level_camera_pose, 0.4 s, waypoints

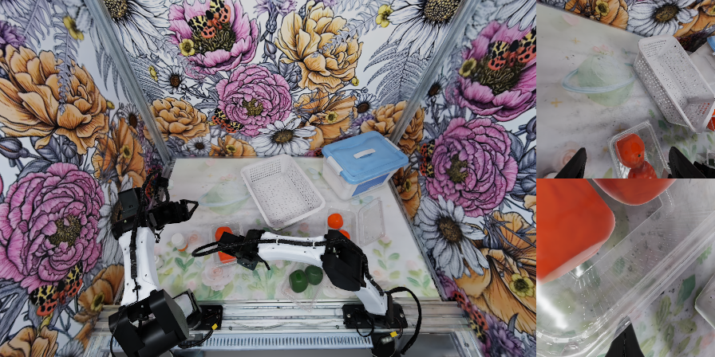R -54 837 340, -2 92 40, 41 -36 84, 0. L -275 664 432, 42 56 71, 88 -45 -16, 73. Camera 886, 1 77 64, 100 -1 0
R486709335498592540541464584000 L431666358542556571588455484073

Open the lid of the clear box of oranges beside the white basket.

R489697335495591541537463585000 L433682349544568559589457484011
